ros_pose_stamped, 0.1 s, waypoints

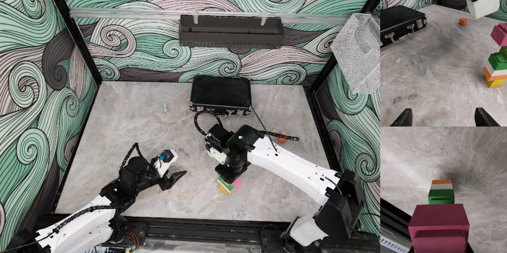R 183 -81 142, 0 0 -100, 69 -72 0, 31. L 214 99 132, 56 -74 -37, -80 -60 1, 60. Camera -101 34 873, 55 4 -83, 5 -100 -1
right_pose: {position: {x: 0.1834, y: -0.0810, z: 0.1420}, orientation: {x: -0.928, y: -0.373, z: -0.002, w: 0.000}}
right_gripper: {position: 0.0310}
left_pose: {position: {x: 0.2135, y: 0.0988, z: 0.1323}, orientation: {x: 0.742, y: -0.365, z: 0.501, w: 0.254}}
left_gripper: {position: 0.0599}

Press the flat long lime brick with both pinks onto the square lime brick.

right_pose: {position: {x: 0.1809, y: -0.0838, z: 0.1360}, orientation: {x: -0.927, y: -0.376, z: 0.003, w: -0.001}}
right_gripper: {position: 0.0258}
left_pose: {position: {x: 0.2138, y: 0.0992, z: 0.1327}, orientation: {x: 0.742, y: -0.366, z: 0.500, w: 0.257}}
left_gripper: {position: 0.0603}
